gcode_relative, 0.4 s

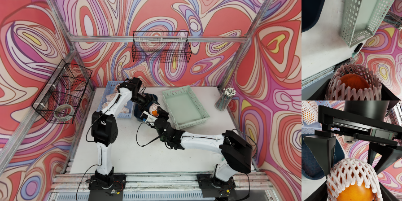R 331 29 214, 96 21 -20, 27 -50 82, 68. L 363 36 206, -13 -78 -61, 42 -60 68, 69. Camera -130 63 885, 63 0 -77, -1 -100 0

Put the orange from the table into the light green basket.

T1 G91 G1 X-5.6 Y-1.1 Z1.7 A-0.1 B0.0 C0.4 S63.0
T2 G91 G1 X1.3 Y-0.8 Z1.5 A-0.5 B0.4 C-0.2 S59.0
